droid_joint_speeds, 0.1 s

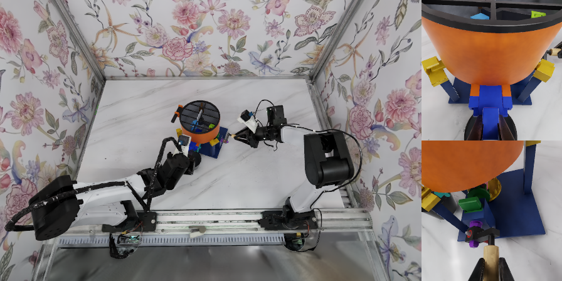R joints 8 97 48 -9 -53 -36, 329 -119 88, 20 84 -51, 90 -36 -24, 14. L joints -60 66 24 9 -34 -21, 240 79 126, 83 -32 -46, -35 -94 2, 14. Camera -159 4 903, 50 -1 -87, -1 -100 0

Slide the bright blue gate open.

[0.01, 0.01, 0.02, -0.02, 0.01, -0.01, 1.00, -0.01, 0.00, 0.00, 0.00, -0.01, -0.01, 0.88]
